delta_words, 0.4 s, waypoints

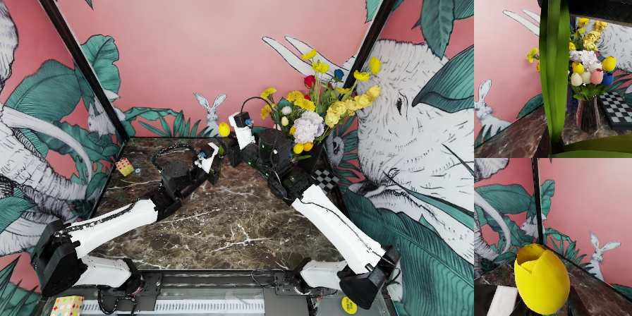R -30 436 436, -71 10 69, 70 5 71, 31. L -43 541 451, 65 1 76, 75 15 -65, 3. Camera 882, 1 77 63, 100 -2 0

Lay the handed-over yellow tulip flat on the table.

R right 12 up 1 near 13 tipaway 0 open 1 L down 1 tipaway 0 close 3
